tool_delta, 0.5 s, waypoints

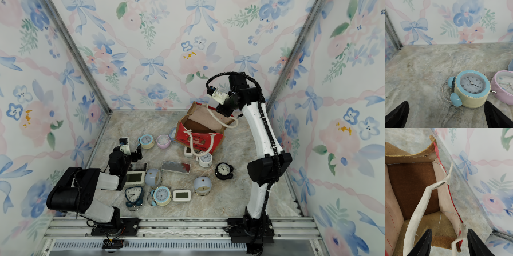R 140 565 584, -27 78 57, 55 -36 75, 45. L -338 779 497, -2 27 96, 100 4 1, 92. Camera 884, 0 78 63, 100 0 0

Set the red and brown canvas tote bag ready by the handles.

R501526535497512468515
